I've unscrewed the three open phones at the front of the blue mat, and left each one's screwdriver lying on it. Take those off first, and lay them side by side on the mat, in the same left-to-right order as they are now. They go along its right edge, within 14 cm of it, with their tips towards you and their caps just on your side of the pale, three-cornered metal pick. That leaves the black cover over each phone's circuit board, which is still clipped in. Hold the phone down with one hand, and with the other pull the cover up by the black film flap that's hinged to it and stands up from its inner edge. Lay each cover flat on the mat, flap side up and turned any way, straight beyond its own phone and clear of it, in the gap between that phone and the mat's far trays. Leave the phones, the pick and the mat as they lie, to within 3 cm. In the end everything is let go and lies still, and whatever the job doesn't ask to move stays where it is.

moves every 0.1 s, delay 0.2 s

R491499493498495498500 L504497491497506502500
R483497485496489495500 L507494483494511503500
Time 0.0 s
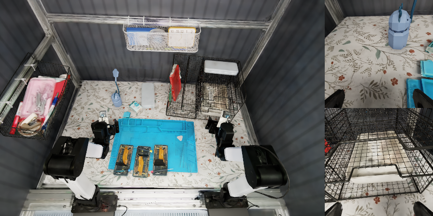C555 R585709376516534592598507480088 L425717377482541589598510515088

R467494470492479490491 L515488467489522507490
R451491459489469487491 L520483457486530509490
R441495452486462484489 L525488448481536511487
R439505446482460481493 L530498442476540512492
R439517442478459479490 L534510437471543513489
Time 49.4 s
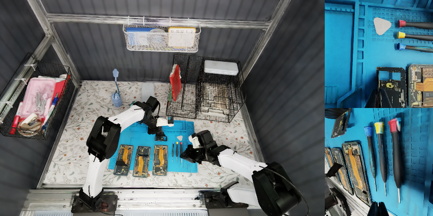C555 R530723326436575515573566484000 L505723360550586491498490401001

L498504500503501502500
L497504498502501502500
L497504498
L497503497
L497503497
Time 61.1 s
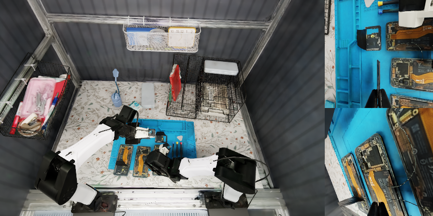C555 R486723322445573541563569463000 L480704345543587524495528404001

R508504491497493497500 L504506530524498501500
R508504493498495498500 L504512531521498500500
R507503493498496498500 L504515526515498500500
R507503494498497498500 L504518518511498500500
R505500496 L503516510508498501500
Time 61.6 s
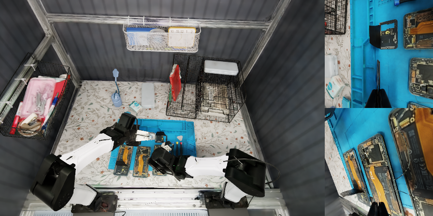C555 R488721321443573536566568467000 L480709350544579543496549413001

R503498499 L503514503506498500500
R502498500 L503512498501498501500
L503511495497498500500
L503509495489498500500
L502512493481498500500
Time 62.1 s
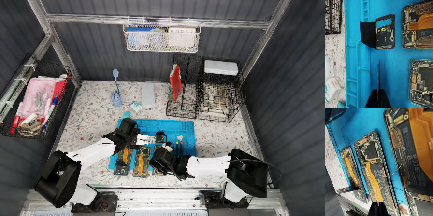C555 R490721319443575534567566467000 L480716350544578545495552415001

L503512494475498501500
L503512495472498500500
L500515496470498501500
L498517494469498501500
L498518493476498501500
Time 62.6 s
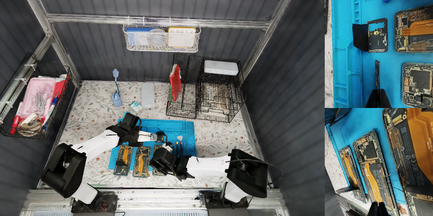C555 R490721319443575533568566467000 L482717350544585528495534406001

L498520493481499502500
L498520495485499502500
L499515501487499502500
L500509504490499501500
L501507502493499501500
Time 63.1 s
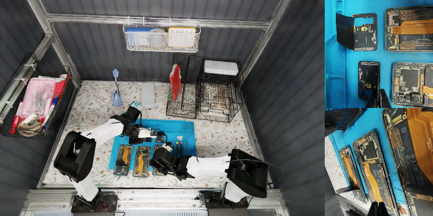C555 R490721319443575533568566467000 L481721349542591507496509401001

L500506499494500501500
L500506498496500501500
L501505500497500501500
L501505501
L501505501
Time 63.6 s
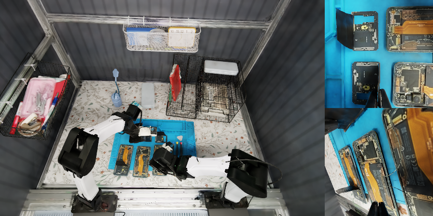C555 R490721319443575533568566467000 L481722349542591502496504400001

L501505500
L500503500
hold
hold
hold
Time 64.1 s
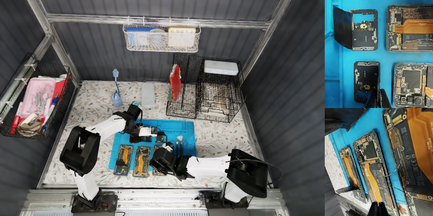C555 R490721319443575533568566467000 L481723350541591501496503400001

hold
hold
L500501500500500500532
L500501500500500500532
L500501500500500500521
hold
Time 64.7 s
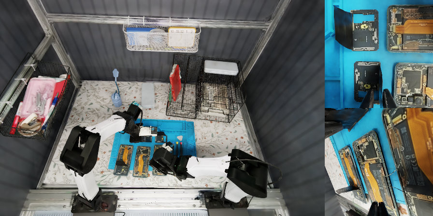C555 R490721319443575533567566467000 L481723350541591501496503400021

R496499501500493501500 L500485498
R492498501499485501500 L500468496
R486496501498475501500 L488461483499500499507
R479494498497466501500 L475459468500501497507
R473495494497459501500 L462470450499502496500
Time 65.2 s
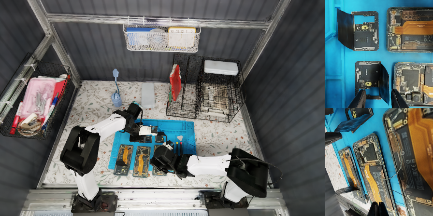C555 R490721321441575531569566470000 L481720350541591500496502400033

R474500490496456500500 L453485440497503496500
R469505487495454499500 L453497436496504496500
R463506488495454499500 L455501436496506495500
R455507490496453499500 L462501441498507495500
R453508490496454499500 L469501446499507495500
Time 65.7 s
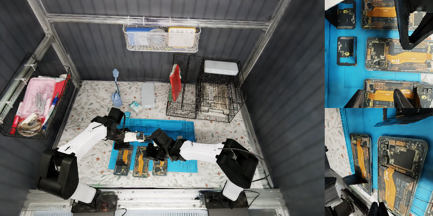C555 R480718326433574505574567498000 L465711334545589499498500400038

R457511490496455498500 L482508460499507496500
R463514489495456497500 L491515472499507497500
R478522484494466496500 L498522484499506498500
R490529479492475496500 L501527490500504498500
R503535475491485495500 L501529495
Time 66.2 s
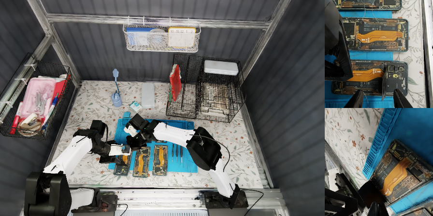C555 R457718333438574475565567536000 L453714319548588496494499400038

R501536479492490496500 L501529497
R499526483493493498500 L501518500503501499500
R497516484494494500500 L501509501503501499500
R496508486495495501500 L501503502503500499500
R496504486495495502500 L501502499
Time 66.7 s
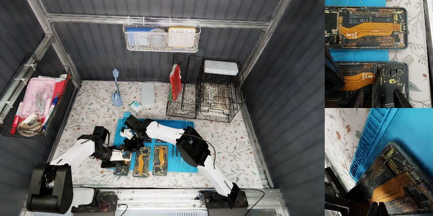C555 R456727331445576466564564542000 L453723317548587493492496400038

R496504486495495502500 L501502496
R496504486495495502500 L501502495
R497505488496496501500 L501502496
R498505492497498500500 L500500498
R500504496
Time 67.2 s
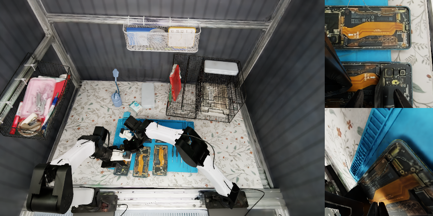C555 R455728329445575462562566542000 L453724317549587495492498400038

hold
hold
hold
hold
hold
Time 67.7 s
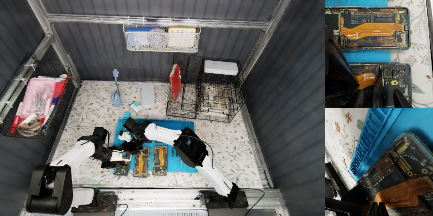C555 R455729327446574460561567542000 L453724317549587495492499400038

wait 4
R501506499500500498500 L500500499500500500490
R501511498500500497500 L499500498500500500490
R506522497500501493500 L499500498500500500480
R512531495500501490500 L499499498500500500485
R518537494500501486500 L500499498500500500485
R525548492500501482500 L500500498499500500492
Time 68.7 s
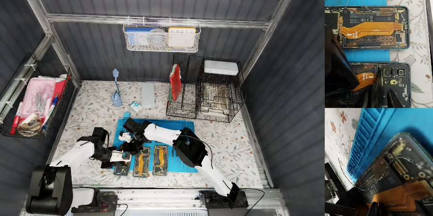C555 R455731327447574459562567541000 L453724317549587496492499400019

R524547491500501483500 L500500498499500500490
R524546492500501484500
R523546492500501484500
R523546492500501484500 L500500503
R523546492500501484500 L500500503
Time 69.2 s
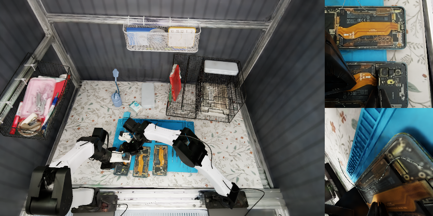C555 R455731327447574459562567541000 L453724316549587494491498400001

R523546492500501484500 L500497503
R523546492500501484500 L500494503
R523546492500501484500 L500490502
R523546492500501484500 L500486501
R523546492500501484500 L500479500
R523546492500501484500 L500474499
R523546492500501484500 L500476499
R523546492501501484500 L500479499
R523546492500501484500 L500485495
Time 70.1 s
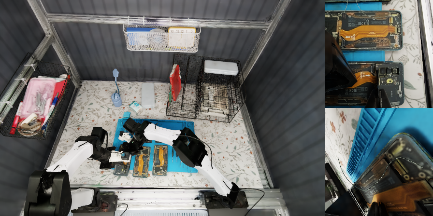C555 R455731327447574459562567541000 L453720316549587495491500400001

R523545492500501484500 L500487492497499500500
R523546492500501484500 L500486492
R523546492500501484500 L500486493
R523546492500501484500 L500486494
R523546492500501484500 L500487494
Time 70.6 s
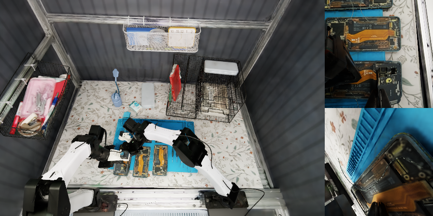C555 R455731327447574459562567541000 L453715315549587497491501400001

R523546492500501484500 L500490495
R523546492500501484500 L500492496
R523546492500501484500 L500494497
R523546492500501484500 L500494498
R523546492500501484500 L500494498
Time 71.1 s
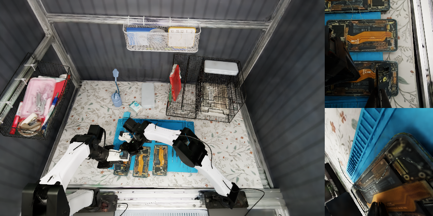C555 R455731327447574459562567541000 L453713314549587497492501400001

R523546492500501484500 L500494498
R523546492501501484500 L500495499
R523546492500501484500 L500497498
R523546492500501484500 L500499499
R523546492500501484500
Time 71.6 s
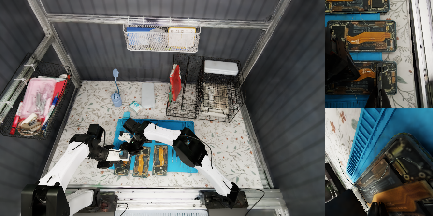C555 R455731327447574459562567541000 L453711314549587496492500400001

R523546492500501484500
R523546492501501484500
R523546492500501484500
R523546492500501484500
R516535494500501488500 L500496501
R510523496501501492500 L500492501
R505513497501500496500 L500487500
R500504498501500499500 L501485499
R500494499501500500500 L500486497
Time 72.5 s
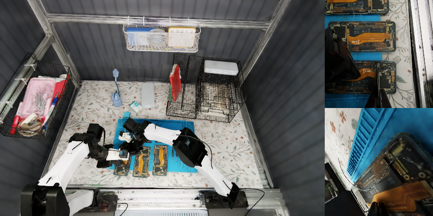C555 R455731327447574459562567541000 L453710314549587496492500400001

R499484501501500501500 L501488496
R509474500501503501500 L501491497
R518465500501506501500 L501492499
R537461501502511501514 L501494503497501500500
R546456505504514503508 L501496507496501500500
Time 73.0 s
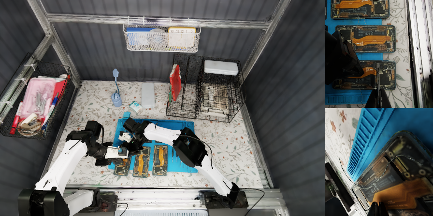C555 R456730326448574458563567540000 L453704315549587497493501400001

R558463512506518504511 L501499511494501500500
R563472518507520504500 L501501514493501500500
R567481517507521503513 L502502518491499500500
R568485516507521502510 L503503520489498500500
R568485515507520502515 L504504526484495499500
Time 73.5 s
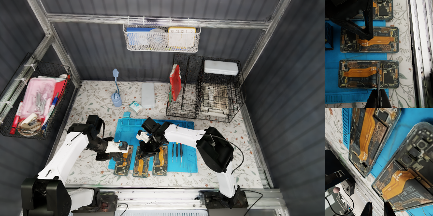C555 R480720323443575467571566527015 L453702320549587493493496400001

R569485514508520502510 L504504532480493499500
R570487513507520501514 L505504535478492499500
R572489511507519500509 L506504534477492499500
R570491509506518499513 L506504528476492499500
R569494505505516498509 L505504525475492498500
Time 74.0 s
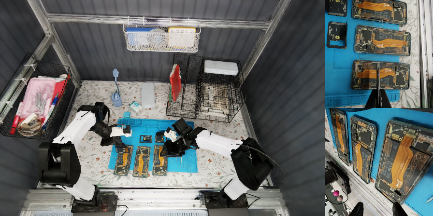C555 R509715326436576486575565509037 L455703335550584480500478403001

R555498500503511497508 L503508521478493499500
R541501496502506497500 L502510518481495499500
R522503493501502498500 L500514515485497499500
R512504491 L498516515487498499500
R506502492 L498518513489499499500
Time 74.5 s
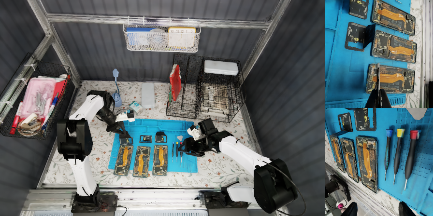C555 R531712329436576503576564495050 L457705349552579469507459409001

R505501495 L498519511491499499500
R504500496 L498519510493500499500
R504500496 L497519511494500500500
R503500497 L497519513497501500500
R502500499 L497520512499501500500
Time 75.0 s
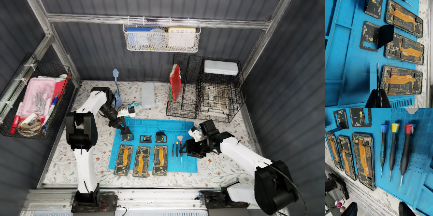C555 R532713327436577502577564496050 L456711359554577465509453412001

L497518508504503501500
L498518508510505502500
L498518506516507503500
L498517503520508504500
L497518499523509504500
